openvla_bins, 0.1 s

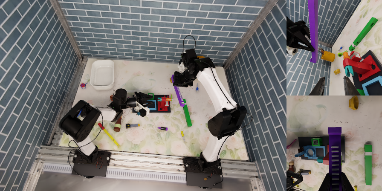R 188 -64 849, -25 26 93, 97 14 22, 18. L 41 25 856, 96 -13 25, -3 84 55, 33. Camera 911, 2 -51 -86

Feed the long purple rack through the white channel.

132 123 132 130 131 133 10 124 128 128 122 125 124 93
